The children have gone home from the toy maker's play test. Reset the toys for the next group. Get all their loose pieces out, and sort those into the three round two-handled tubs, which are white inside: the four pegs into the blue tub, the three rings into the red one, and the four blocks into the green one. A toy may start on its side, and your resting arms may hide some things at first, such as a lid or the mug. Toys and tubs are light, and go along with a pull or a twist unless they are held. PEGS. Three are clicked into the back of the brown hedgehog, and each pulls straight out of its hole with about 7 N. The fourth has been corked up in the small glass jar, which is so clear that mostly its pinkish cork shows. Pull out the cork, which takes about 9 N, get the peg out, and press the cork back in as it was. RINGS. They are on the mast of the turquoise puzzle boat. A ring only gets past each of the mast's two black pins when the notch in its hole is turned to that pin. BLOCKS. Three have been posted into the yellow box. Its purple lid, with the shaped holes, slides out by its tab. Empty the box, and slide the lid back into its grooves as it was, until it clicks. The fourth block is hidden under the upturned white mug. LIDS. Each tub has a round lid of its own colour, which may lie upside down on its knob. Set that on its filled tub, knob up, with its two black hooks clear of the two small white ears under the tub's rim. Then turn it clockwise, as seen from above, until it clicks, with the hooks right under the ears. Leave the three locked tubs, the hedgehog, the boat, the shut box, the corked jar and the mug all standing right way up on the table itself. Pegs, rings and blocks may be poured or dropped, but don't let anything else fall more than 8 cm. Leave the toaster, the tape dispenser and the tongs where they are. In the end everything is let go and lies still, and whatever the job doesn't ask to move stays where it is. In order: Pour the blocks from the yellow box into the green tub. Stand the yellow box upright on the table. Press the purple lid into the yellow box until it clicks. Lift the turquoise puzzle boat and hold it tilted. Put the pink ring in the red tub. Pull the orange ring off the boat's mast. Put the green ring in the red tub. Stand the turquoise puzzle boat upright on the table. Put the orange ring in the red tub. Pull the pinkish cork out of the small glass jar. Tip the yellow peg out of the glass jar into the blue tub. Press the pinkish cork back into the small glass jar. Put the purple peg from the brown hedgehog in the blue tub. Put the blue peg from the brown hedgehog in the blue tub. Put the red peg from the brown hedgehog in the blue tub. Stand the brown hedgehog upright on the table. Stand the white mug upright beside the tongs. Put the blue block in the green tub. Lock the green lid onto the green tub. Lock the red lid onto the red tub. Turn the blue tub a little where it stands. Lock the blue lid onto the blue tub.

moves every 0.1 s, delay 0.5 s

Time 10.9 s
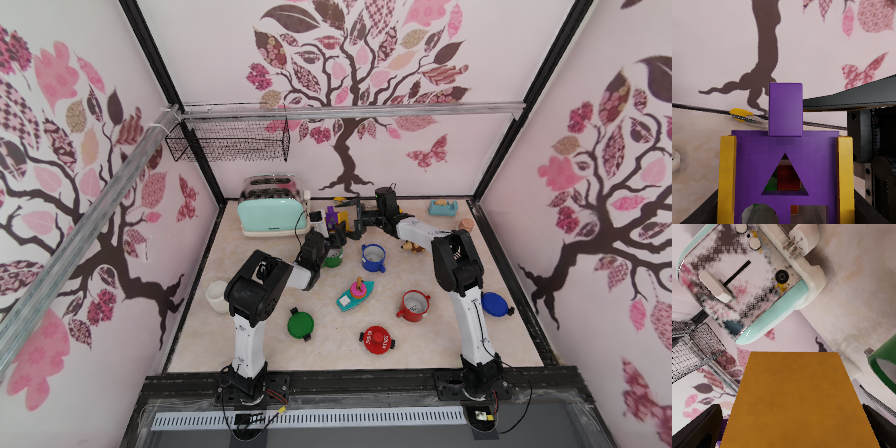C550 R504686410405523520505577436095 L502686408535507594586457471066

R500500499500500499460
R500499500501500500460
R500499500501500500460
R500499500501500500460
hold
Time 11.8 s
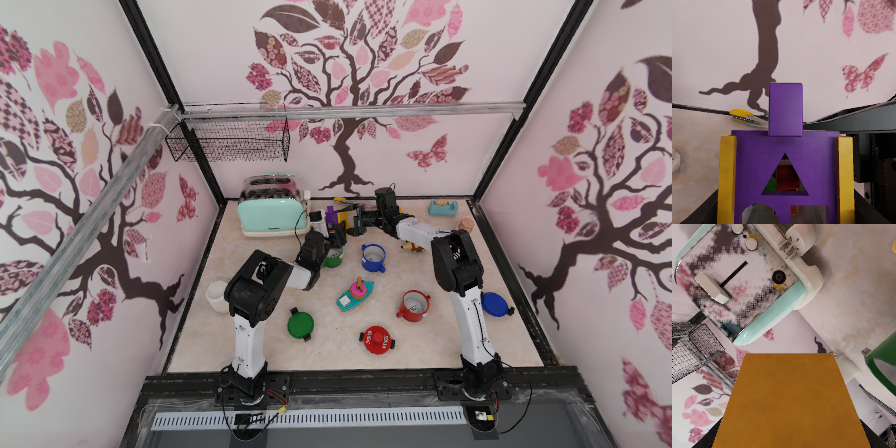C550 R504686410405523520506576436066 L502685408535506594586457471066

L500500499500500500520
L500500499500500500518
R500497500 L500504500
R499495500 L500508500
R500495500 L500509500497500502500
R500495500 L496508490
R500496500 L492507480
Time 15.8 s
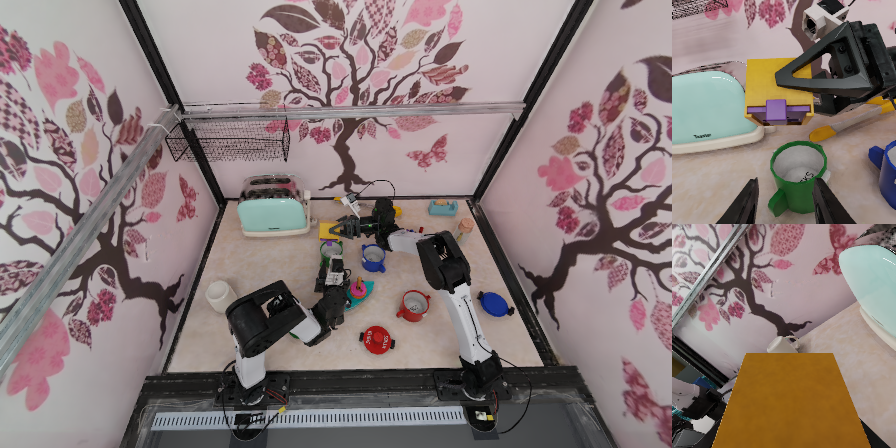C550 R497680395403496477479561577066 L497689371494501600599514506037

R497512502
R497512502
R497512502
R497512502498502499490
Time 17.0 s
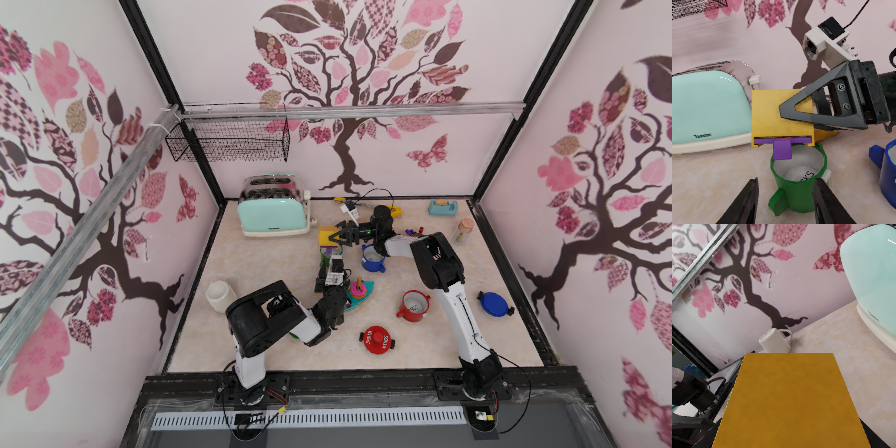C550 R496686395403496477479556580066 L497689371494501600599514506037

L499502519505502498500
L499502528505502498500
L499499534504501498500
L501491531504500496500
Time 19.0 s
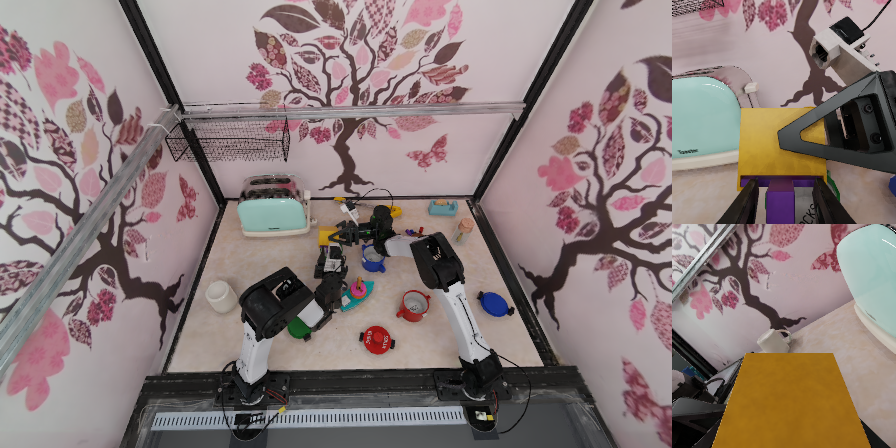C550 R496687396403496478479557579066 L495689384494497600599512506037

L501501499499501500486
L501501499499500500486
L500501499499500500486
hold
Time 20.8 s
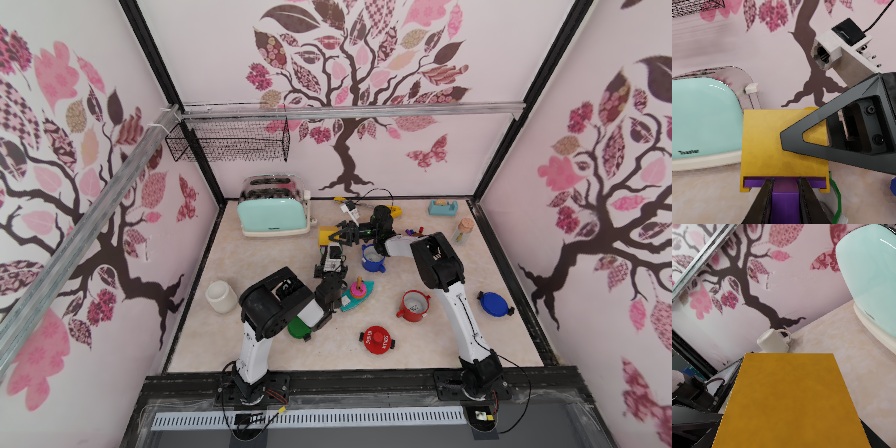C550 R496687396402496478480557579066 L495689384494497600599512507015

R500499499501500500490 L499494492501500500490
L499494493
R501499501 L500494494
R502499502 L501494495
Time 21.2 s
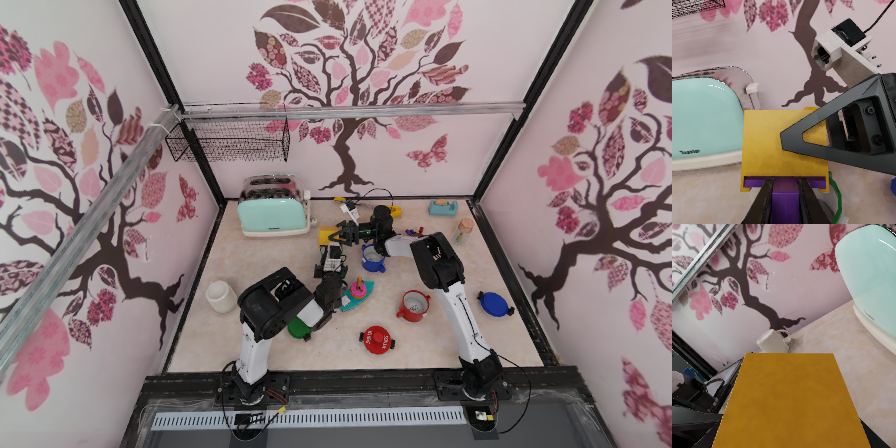C550 R496687396403496478480558579066 L495689383493497600599512507015

R502499502 L501494495
R502499502 L501494495
R502499502 L501494495
R502499502 L501494495
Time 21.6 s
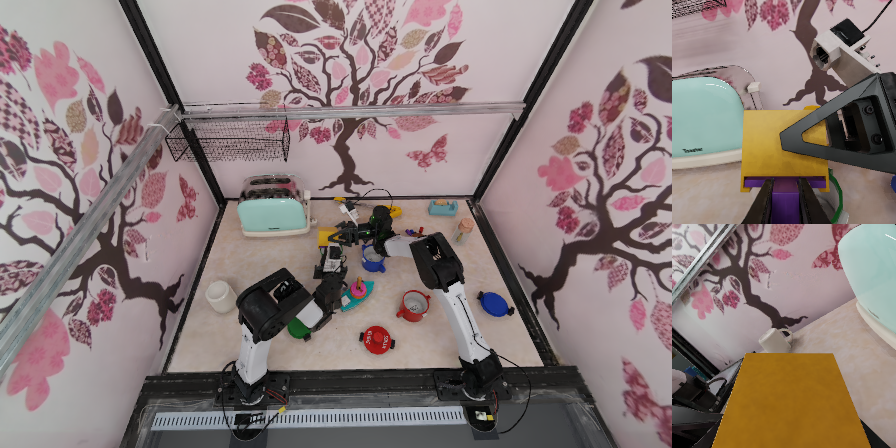C550 R495687395403496477479558579066 L495689383493498600599513507015

R502499502 L502494496
R502499502 L503494498
R502498503 L503494499
R502498503 L503494499
R502499503 L503494499
R502500503 L503495499
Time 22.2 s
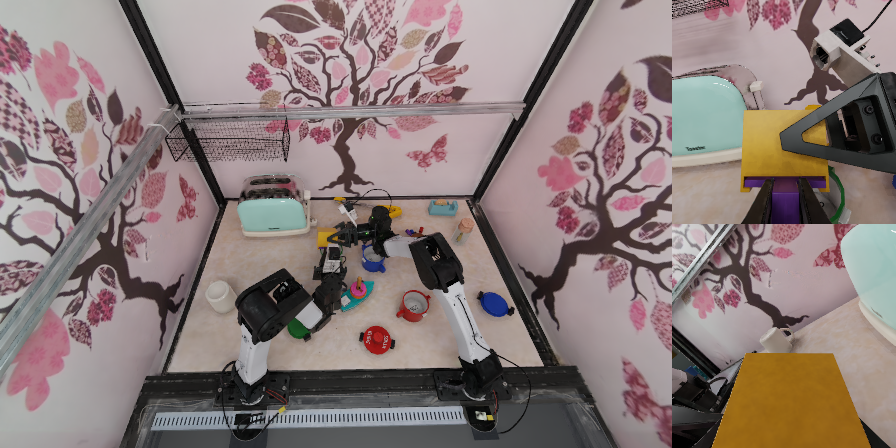C550 R494687394403496476478558578066 L494689382492498600599513508015

R502501503 L503496500
R501502503 L502497500
R502502503 L503497500
R501502503 L502497500
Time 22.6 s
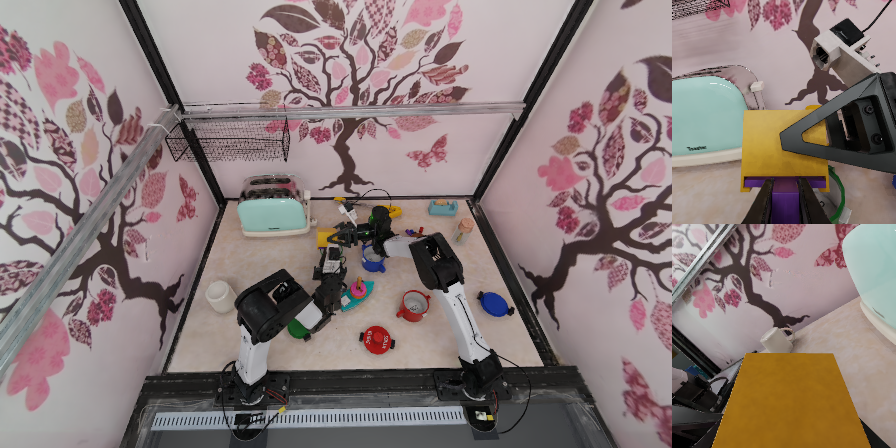C550 R495686394403496476478558579066 L494689382492498600599513508015

R501502503 L502497500
R501502503 L502497500
R501502503 L502498500
R501502503 L502497500
R501502503 L502497500
R501502503 L502498500
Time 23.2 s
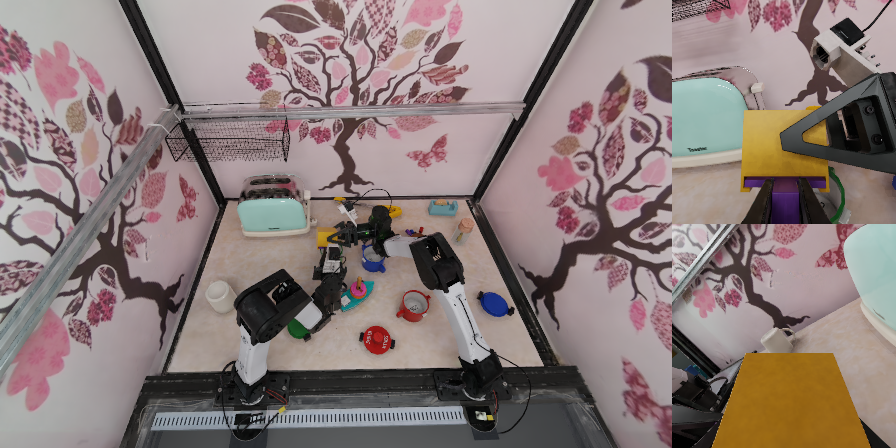C550 R495686394403496476478557579066 L494688381492498600599513508015

R501502503 L502498500
R503505509499504500490 L503497504502504496490
R504509515498507500490 L504495507503508493490
R504509514498507500490 L504496507502507494490
R499509506495503499490 L500501507500504495490
R491510496493499499490 L492508507496495498490
R488510491492497499490 L487511507494488500490
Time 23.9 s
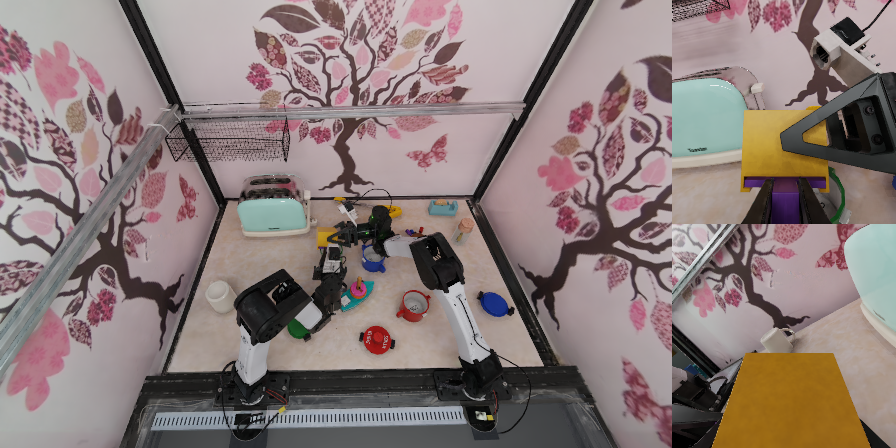C550 R495686394403496476478557579066 L494688381493497600599513508015

R488510491492497499490 L488512507496487502490
R488510490492497499490 L490513507498486503490
R488509490492497499490 L489514507499488501490
R490509490492496499490 L490514508499490499490
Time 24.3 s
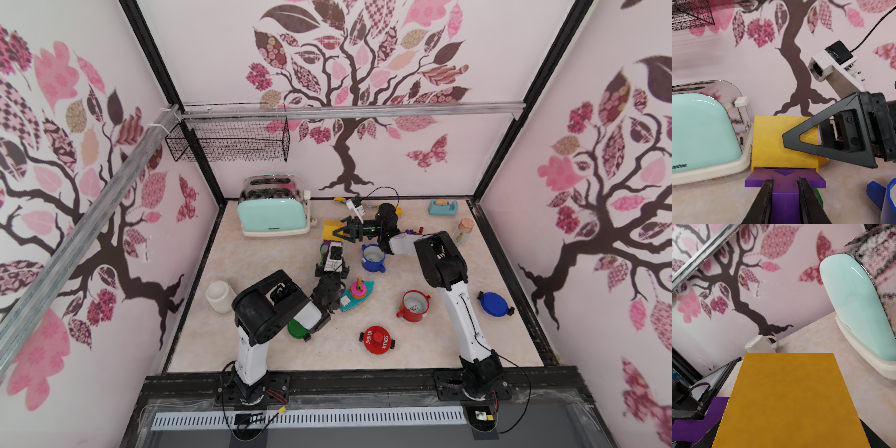C550 R500686401401496485485552584066 L499684382503493600599510498015

R492507490493495499490 L490513508500495496490
R492505490494496499490 L489510508502498494490
R492502488496494499490 L488509506499497495490
R492501485497493499490 L489508504497496496490
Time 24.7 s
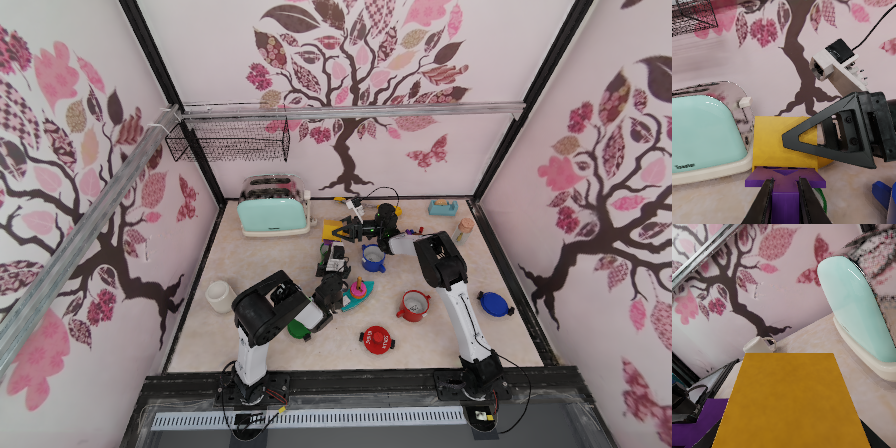C550 R499686401401496487487553584066 L499684381498493600599515503015

R493498484497492499490 L491509503495496497490
R493494482498491499490 L490509504495496497490
R494494483499491499490 L490510504496496497490
R495494484500491499490 L491510505497496497490
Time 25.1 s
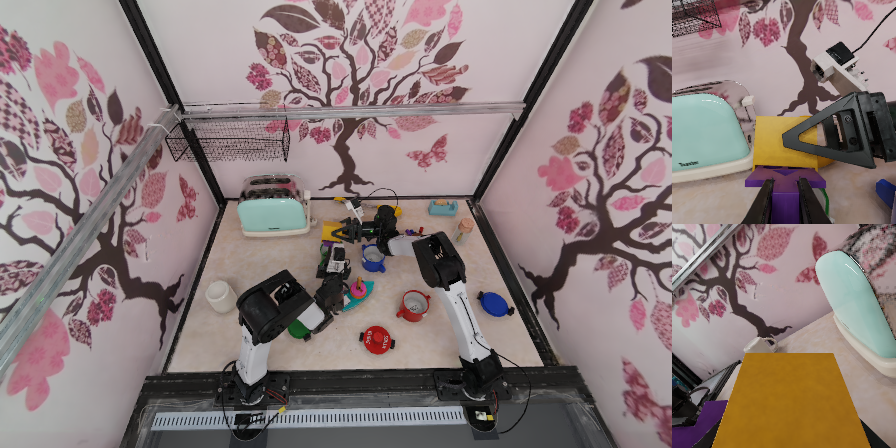C550 R498687401401495486486555583066 L498685381497492600599515504015

R496494485500491499490 L492510506497496497490
R496494485500491499490 L492510506497496497490
R496494485500491499490 L492510506497496497490
R497494485500492499490 L493510506497496498490
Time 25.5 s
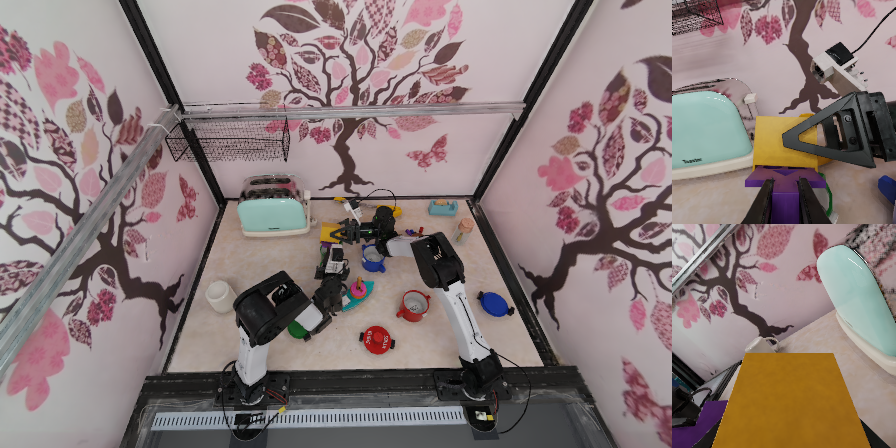C550 R497688400401495486486556581066 L497685380497494600599515504015

R497494485501492500490 L493510506497496498490
R497493485501492500490 L494509505497497498490
R497492486502493501490 L496508505498497499490
R497492486502493501490 L496507505498497499490
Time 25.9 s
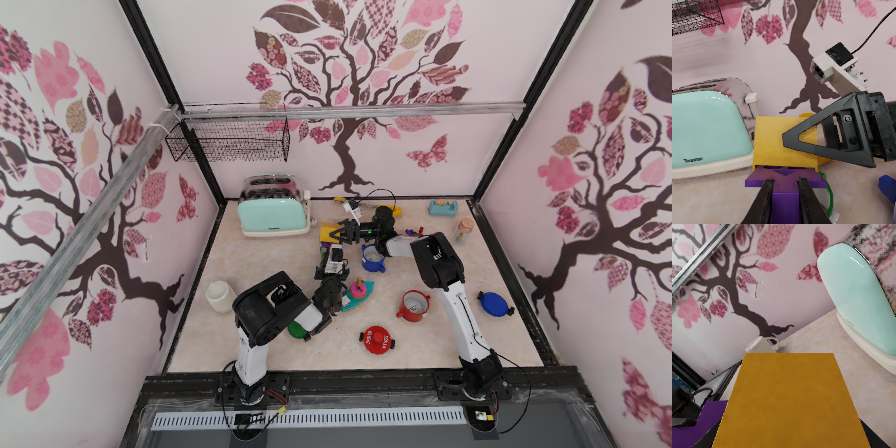C550 R497688400401496486486557581066 L497685380496494600599514504015

R497491486502493501490 L496507505498497499490
R497491486502493501490 L496507505498497499490
R497491486502493501490 L496507505498497499490
R498491486502493501490 L496507505498497499490
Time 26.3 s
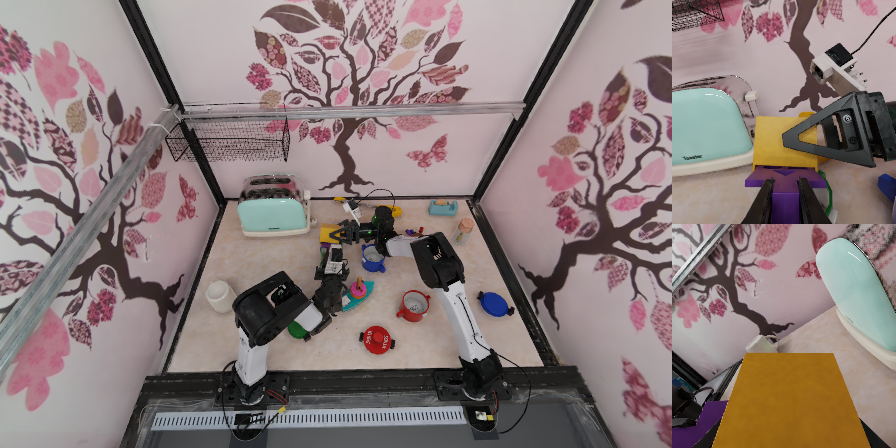C550 R497689400401497485486558580066 L497686380496495600599513504015

R498491486502493501490 L496507505498497499490
R498491486502493501490 L496507505498497499490
R497491486503493501490 L496507505498498499490
R498491486503493501490 L496507505498498499490
R498491486502493501490 L497498492498497499490
R498491486503493501490 L499490478498497499490
R498491487503493501490 L499490478498497499490
R501491494503497501490 L499490485
R505494504 L501492495
R506497508501503500490 L502495499
R506499509501504500490 L502496500
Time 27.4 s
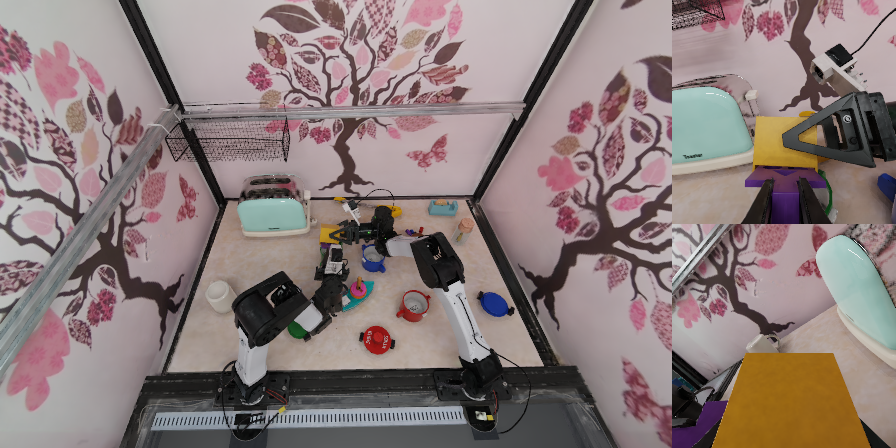C550 R496689398402496482483559579066 L496685378495496600599514506015

R505499509501504500490 L502497500
R505499508501504500490 L502496500
R505499508501504501490 L502496500
R505499508501503501490 L501497500
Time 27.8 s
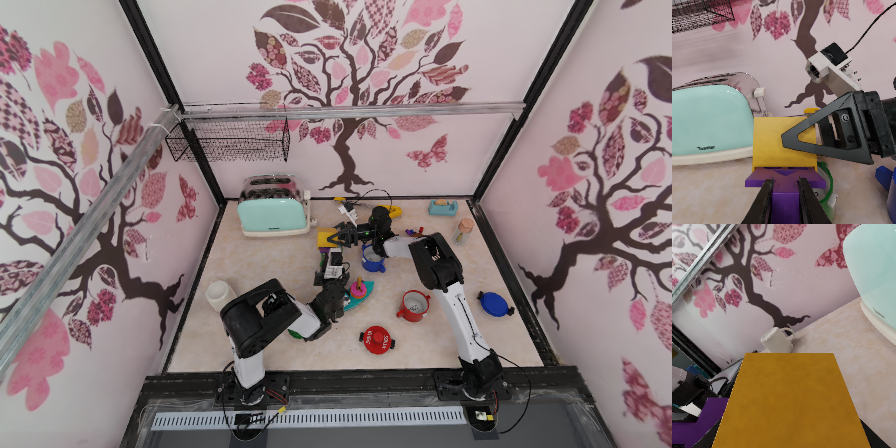C550 R495687394403496475478558579066 L496683374492497600599513508015

R504499508501503501490 L501497500
R504500508501503500490 L501498500
R503500507500503500490 L500498500
R502500506500503500490 L500498500
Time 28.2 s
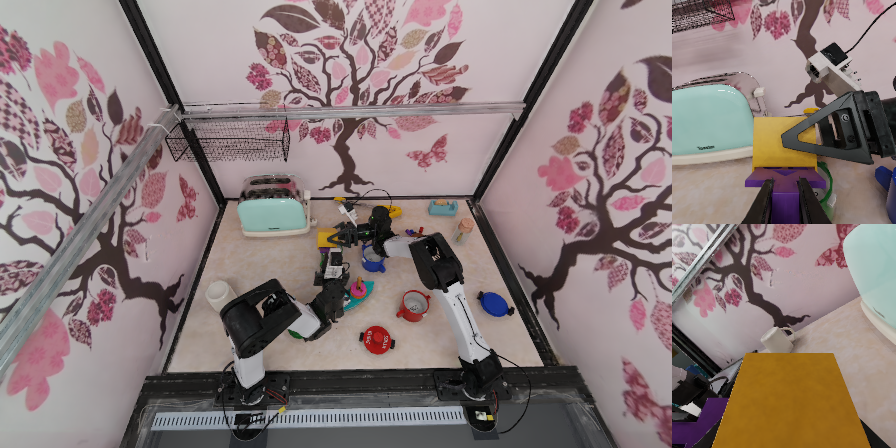C550 R495687394403496475478558579066 L496683374492497600599513508015

R501500504 L500498500
R500500504 L500498500
R500500504 L500498500
R500500504
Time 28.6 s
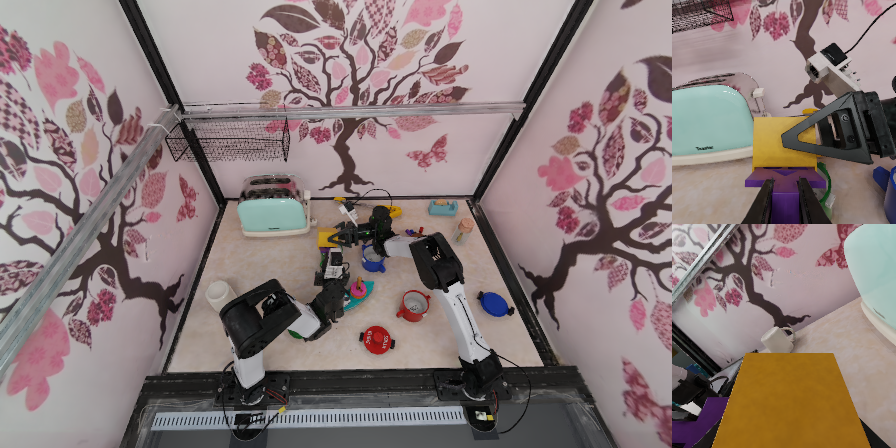C550 R495686394403496475477557579066 L496683374493497600599512507015

hold
L498501501
L497502501
R499499498 L497503501
R499499498 L497503500
R499499498 L497503500
R499499498 L497503500
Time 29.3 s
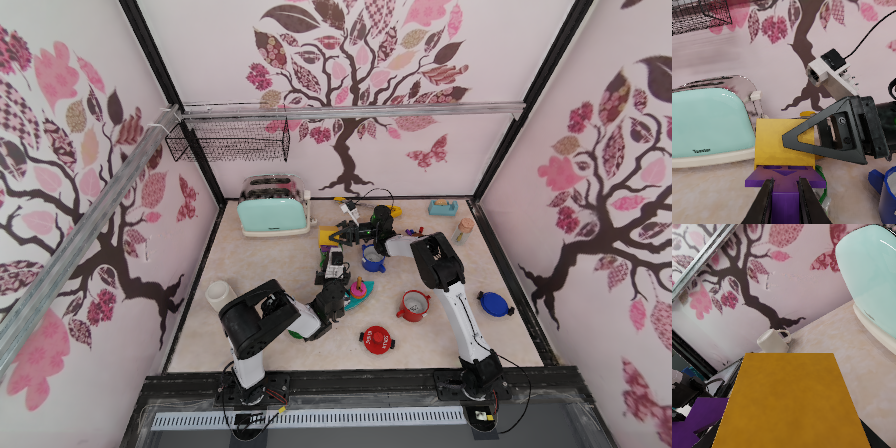C550 R496687396403496478480557579066 L497682374494496600599511506015

R499499498 L497503500
L497502500
L498502500
R499499498 L498504502
R499499497 L498506504499500501490
R499498497501498501490 L499508507
R499498497 L498510510
R499498497 L498513513
R499499497 L498514515
R499499497 L498515515
R499499497 L498515515
R499500497500498500490 L498515514
R499500497 L498515514
R499499496 L498514513498500502490
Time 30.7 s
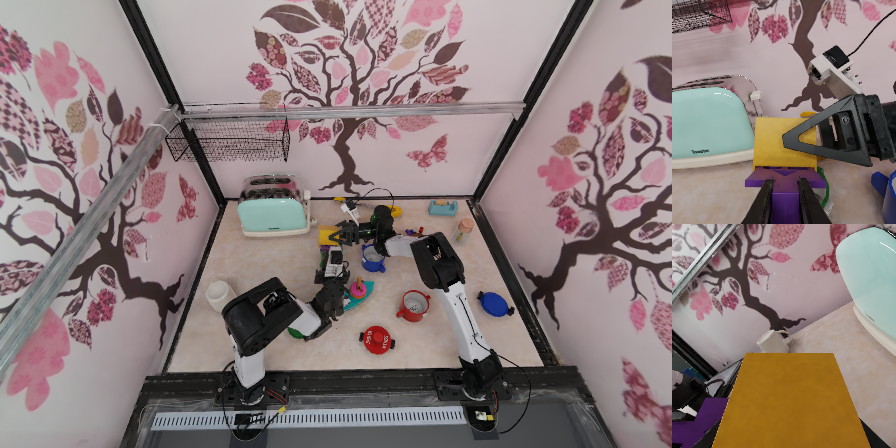C550 R496686396403496478479557580066 L496683376494496600599511507015

R499498496500497500490 L498514512
R499497494500497500490 L497514511498500502490
R498496492501495500490 L496515510498500503490
R497495489501494500490 L496516509497500503490
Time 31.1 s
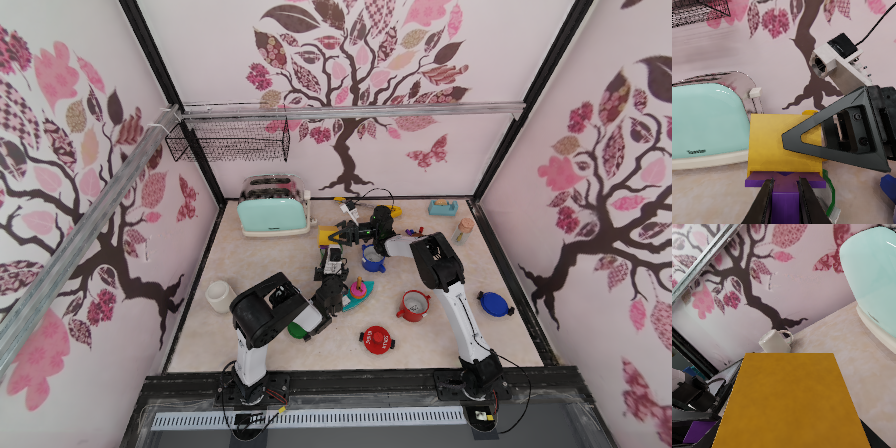C550 R496686395403496477478557579066 L495686380493496600599511507015

R496493487502493500490 L495516508496499504490
R497493489502494500490 L496514506496499503490
R497493489502494500490 L496514506496499503490
R497493489501494500490 L496514506496499503490
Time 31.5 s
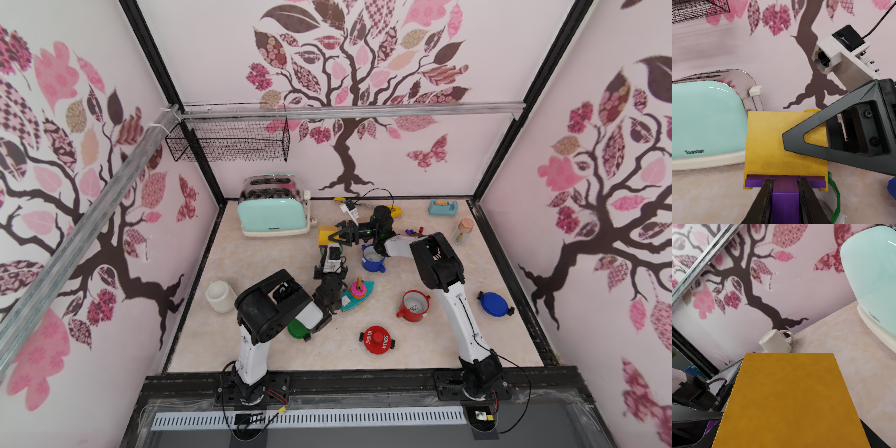C550 R496686395403496477478557579066 L495688382493496600599511508015

R497493489501494500490 L496514506496499503490
R498496494501497500490 L498511505497500503490
R500499500501500500490 L500508504498501502490
R500501503500502500490 L501505503499501501490
R501503505500503500490 L502503501
R502504506 L503502501500501500490
R502505506499503499490 L503501500
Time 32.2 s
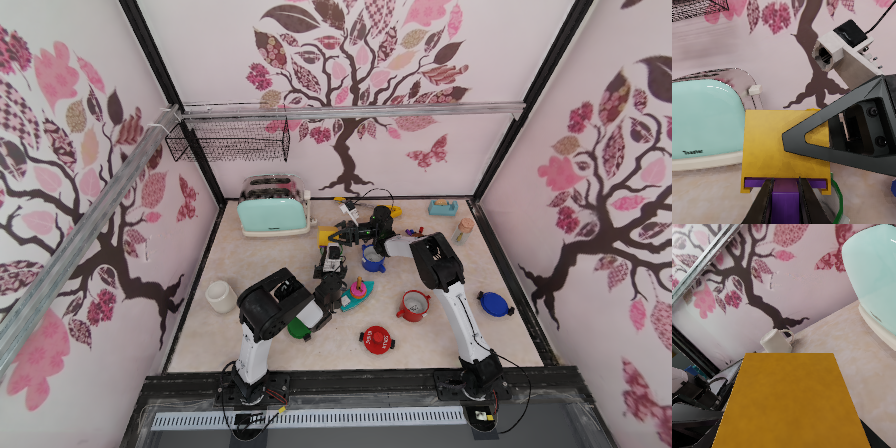C550 R496686395403496476478557579066 L495688383493496600599512507015

R502505506 L503501501
R502505506 L503501500
R501503504500502500490 L502502501
R501502503 L502503501
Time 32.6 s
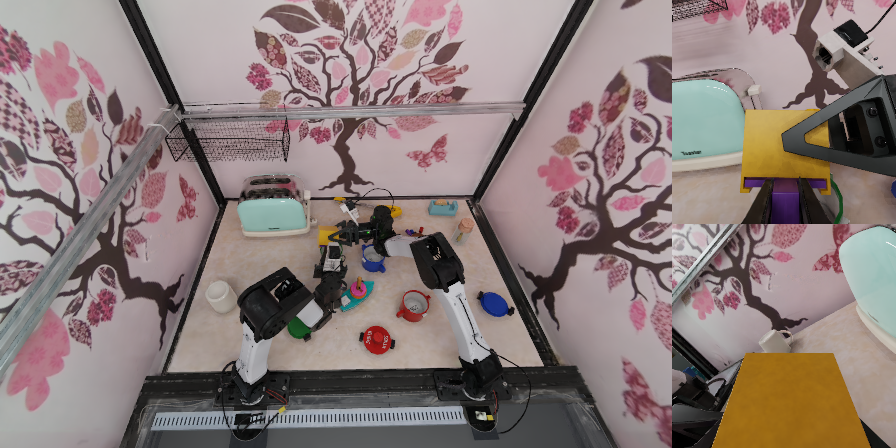C550 R496686395403496477479557580066 L495688383493496600599512507015

R501502503 L502502501
R501502502 L502502501
R501502502 L502502500
R501502502 L502502500
R501502502 L502502500
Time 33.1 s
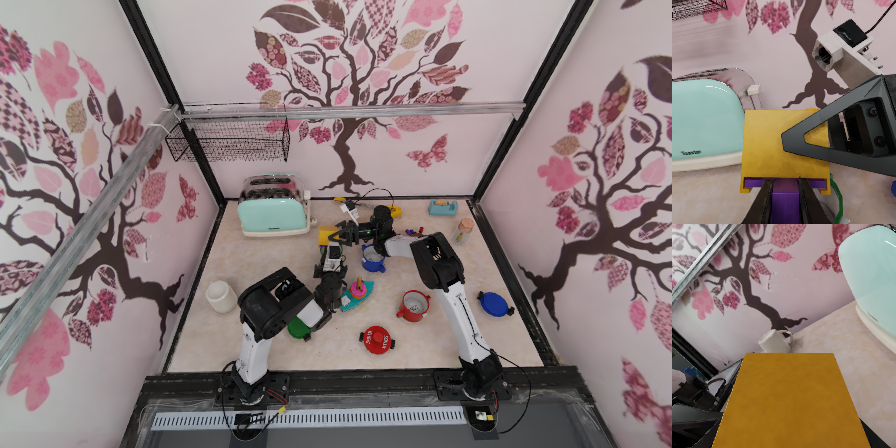C550 R496686395403496477479557579066 L495689383493496600599512507015

R501502502 L502502500
R501502502 L502502500
R501502502 L502502500
R501502501 L502502500
R501502501 L501502500
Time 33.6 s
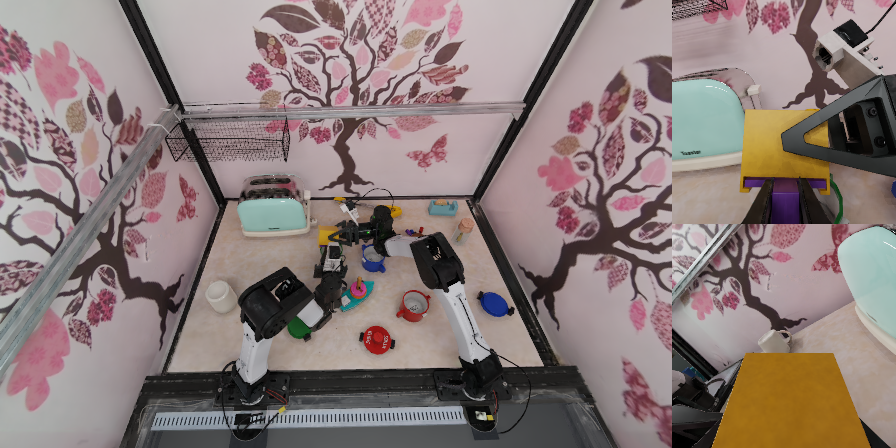C550 R496686396403496478479557580066 L495689384493496600599511507015

hold
hold
hold
R500500501500500500520
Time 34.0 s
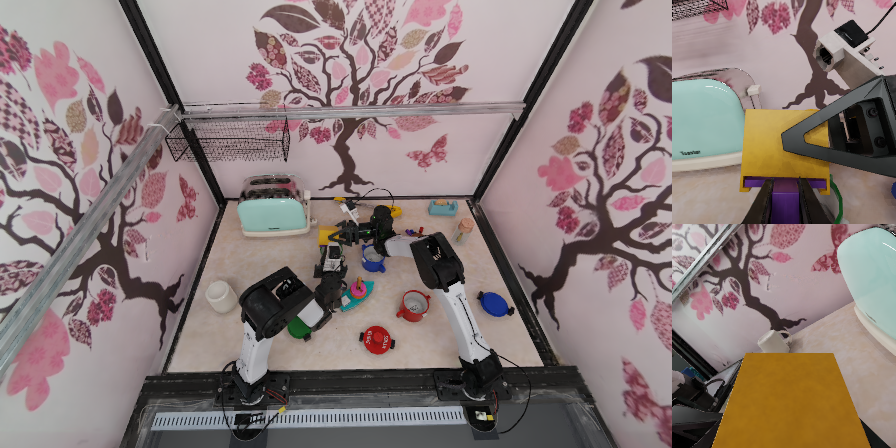C550 R496686396403496478480557580066 L495689384493496600599511507015

R500500501500499500520
R500500501500499500518
R501500502 L498498499
R502501504 L497497499
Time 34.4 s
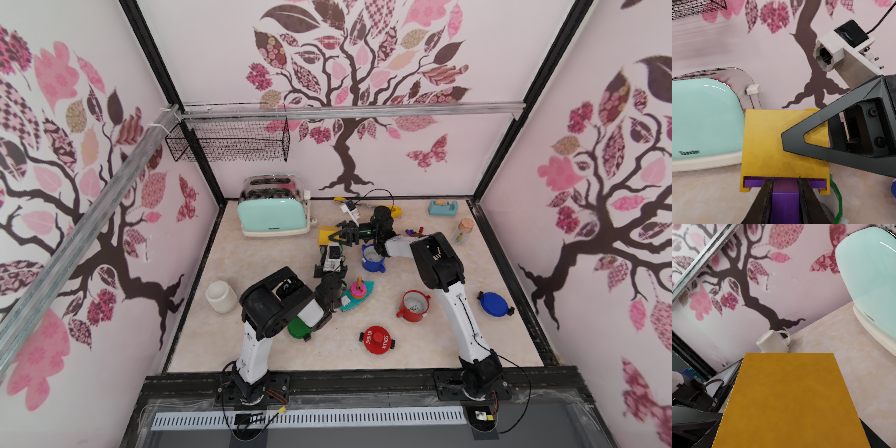C550 R496687396402496479480557580066 L495689384494496600599511507015

R501500505 L496497499
R512501505 L497497499
R523502505498500499500 L497497499
R532503506 L498497499
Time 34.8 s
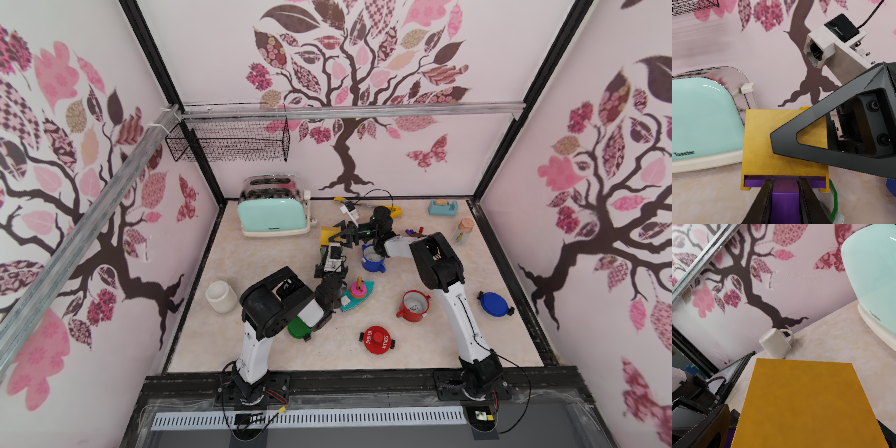C550 R496686395403496476478556580084 L496690384496497600599513504015

R540503509499501499500 L498497499
R531499508 L499487499
R517496502 L500476499
R506495497 L498467499499499503490
R500496495 L496460500499499506490
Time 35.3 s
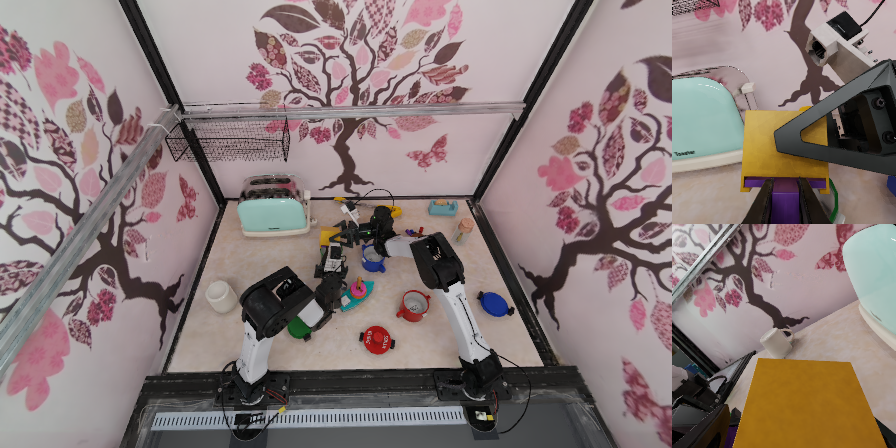C550 R498687395403496475477557579084 L496690384495497600599513505015

R500497495 L490466501495497514490
R500498496 L485477502491496522490
R500498496 L476489502485494533490
R499498498 L471494502481492540490
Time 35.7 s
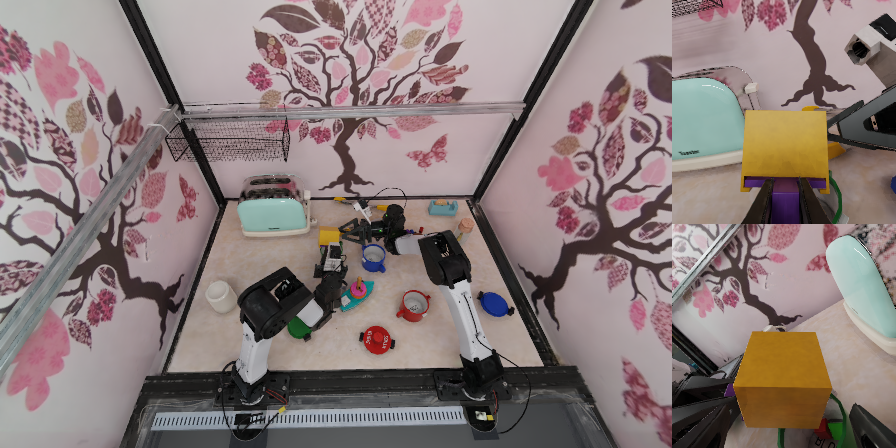C550 R507688399402496478480557580084 L495687384494497600599513506015

L463497502476492548490
L458500502472492554490
L451506501466493559490
L448511499461494562490
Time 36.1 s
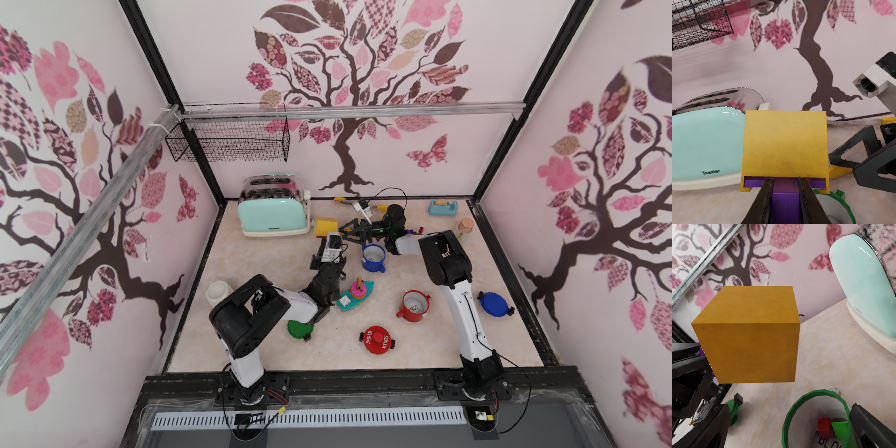C550 R507687398403496477479557580084 L491676384491500600596526509015

L447516497457497561490
L447517495455498559490
L447517493453500555490
L448517492452502552490
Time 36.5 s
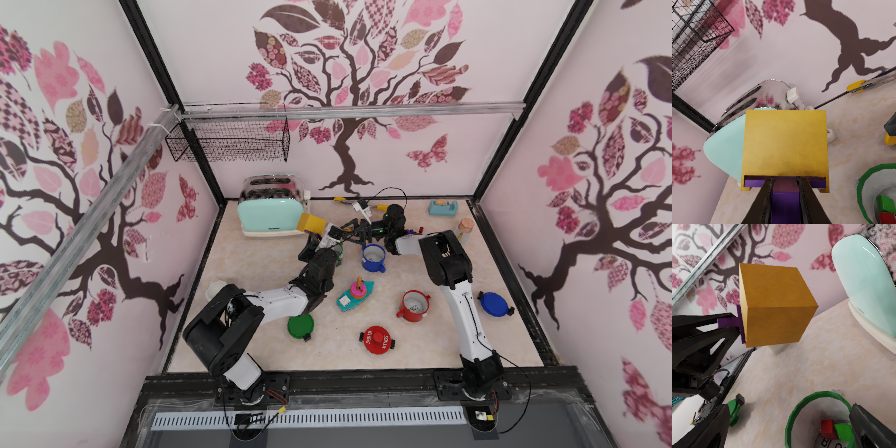C550 R507687398403496477479557580084 L479674386479515597574567506015

L445523493447504552490
L442531492441506553490
L440538491436508550490
L440538489434509546490
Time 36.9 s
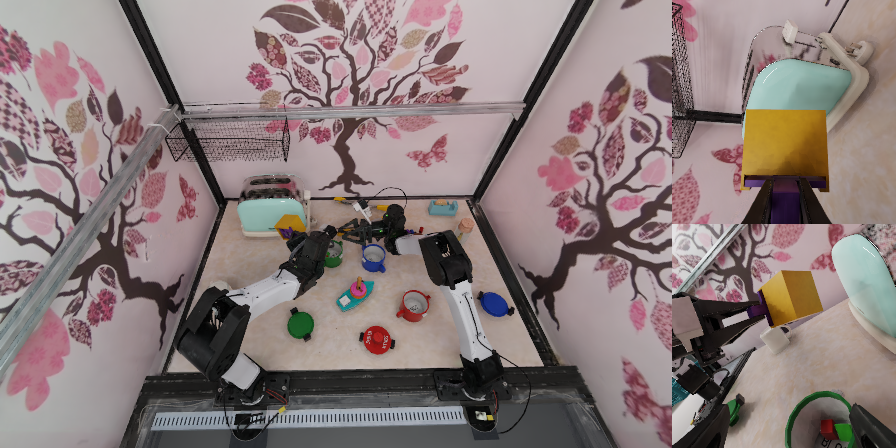C550 R507687398403496477479557580084 L462677386461535585528593475015

L445541488437508538490
L449544488441507532490
L463543487455505523490
L474539486468504516490
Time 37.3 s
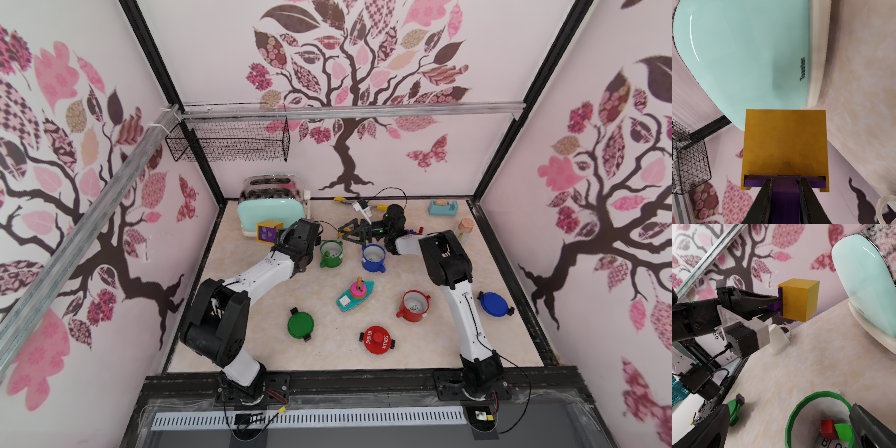C550 R507687398403496477479557580084 L445684387443550565487572432015

L486527487480502510490
L491519489488501508490
L493517489492500506490
L493517489493500506490
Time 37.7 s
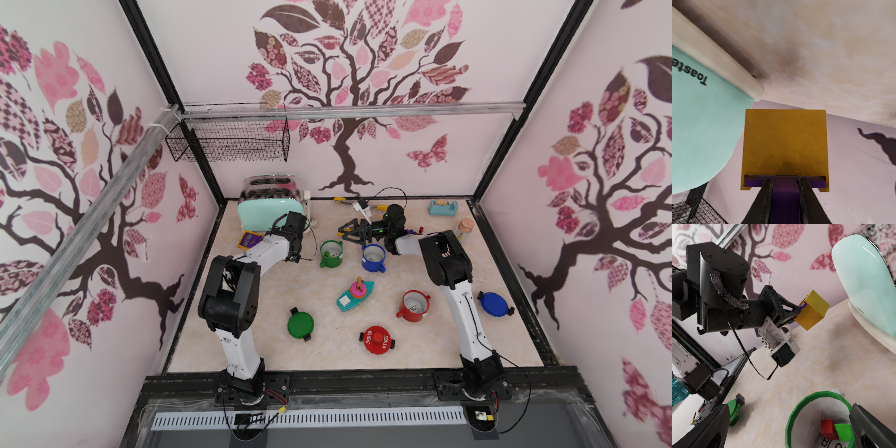C550 R507687398403496477479557580084 L429698387430560538468521408015

L493516488493499506490
L493514489493499505490
L493511488493499505490
L492508488494499505490
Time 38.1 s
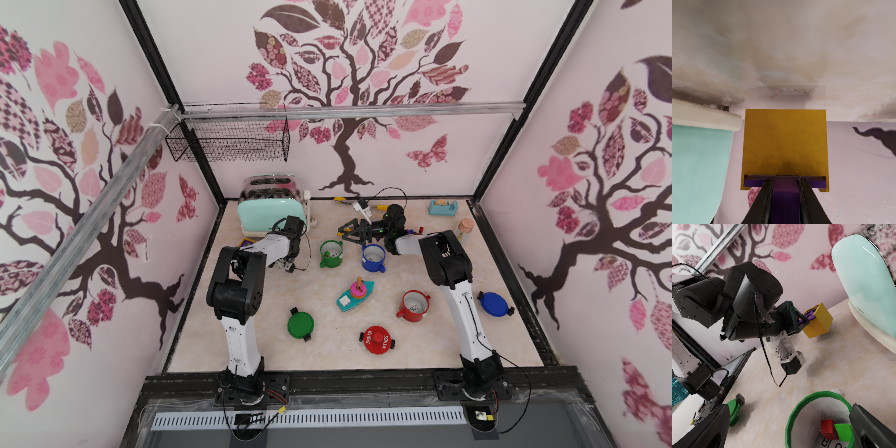C550 R507687398403496477479557580084 L427704386428561534465510407015

L489507489493499505490
L486507490493499505490
L487506490493498505490
L489507489493499505490
